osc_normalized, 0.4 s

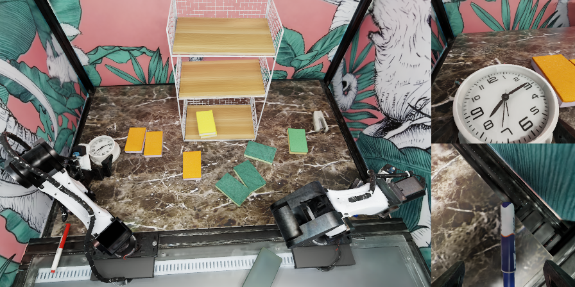R 98 -477 71, 40 -38 -83, -66 -75 2, 79. L 329 449 37, 95 -19 -23, -20 -98 0, 90. Camera -190 38 838, 57 -4 -82, -6 -100 0

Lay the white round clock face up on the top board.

[-0.058, -0.043, -0.009, -0.006, 0.008, -0.025, -0.73, 0.002, 0.002, -0.002, 0.000, 0.000, 0.000, -0.95]
